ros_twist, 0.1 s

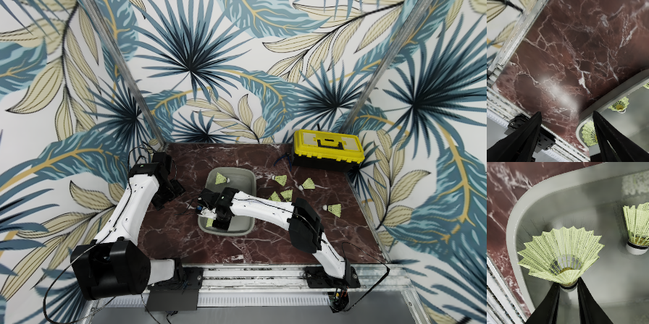R 201 137 62, 4 15 -99, 97 -24 1, 25. L 261 344 159, 12 11 -99, 70 -72 0, 73. Camera -43 58 798, 62 -2 -78, -1 -100 2

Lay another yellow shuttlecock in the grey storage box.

right_twist: {linear: {x: 0.006, y: 0.010, z: -0.051}, angular: {x: 0.03, y: -0.01, z: -0.05}}
right_gripper: {position: 0.012}
left_twist: {linear: {x: 0.000, y: 0.000, z: 0.000}, angular: {x: 0.00, y: 0.00, z: 0.00}}
left_gripper: {position: 0.074}
